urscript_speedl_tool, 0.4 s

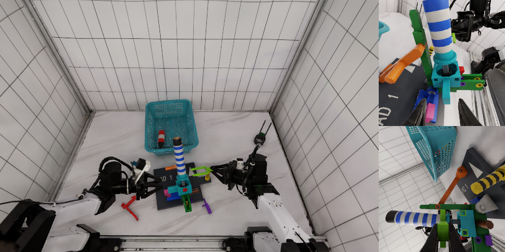R 101 724 380, -82 34 46, 9 87 -48, 11. L -120 746 329, 96 23 16, 25 -42 -87, 38. Camera 886, 0 76 65, 100 0 0

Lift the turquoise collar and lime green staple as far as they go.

speedl(in_tool([0.001, -0.001, 0.000, 0.00, 0.00, 0.00]), a=5) # right
rq_move(255) # right
speedl(in_tool([-0.029, -0.001, 0.006, -0.02, -0.06, -0.09]), a=5) # left
rq_move(153) # left
